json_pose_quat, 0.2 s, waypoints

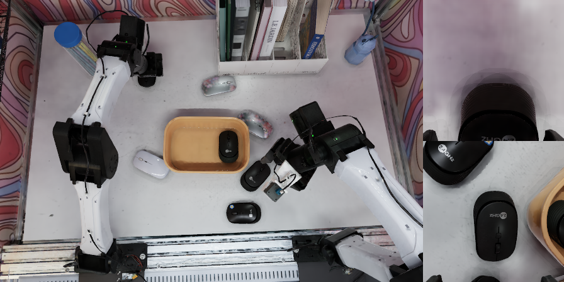R 212 -152 109, -11 40 -91, 72 66 20, 72. L 560 213 30, 35 2 -94, 1 -100 -2, 83. Camera 131 17 834, 22 -1 -97, -4 -100 0
{"right": {"position": [0.212, -0.152, 0.109], "rotation": [0.131, -0.375, -0.903, -0.165], "gripper": 0.072}, "left": {"position": [0.560, 0.213, 0.030], "rotation": [0.010, -0.984, -0.004, -0.177], "gripper": 0.083}}

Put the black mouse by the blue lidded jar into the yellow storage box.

{"right": {"gripper": 0.071}, "left": {"position": [0.562, 0.208, 0.017], "rotation": [-0.003, -0.985, 0.012, -0.175], "gripper": 0.084}}
